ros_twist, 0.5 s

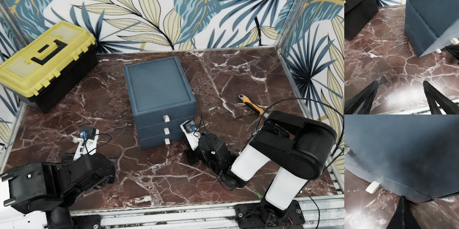R 262 -72 30, 74 48 -47, 55 -83 2, 0. L 156 190 150, 70 -12 -71, -17 -98 0, 88. Camera -121 1 777, 55 -4 -83, -7 -100 0

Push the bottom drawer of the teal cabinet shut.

right_twist: {linear: {x: -0.153, y: -0.152, z: -0.015}, angular: {x: -0.41, y: 0.43, z: 0.02}}
right_gripper: {position: 0.040}
left_twist: {linear: {x: 0.000, y: 0.000, z: 0.000}, angular: {x: 0.00, y: 0.00, z: 0.00}}
left_gripper: {position: 0.089}
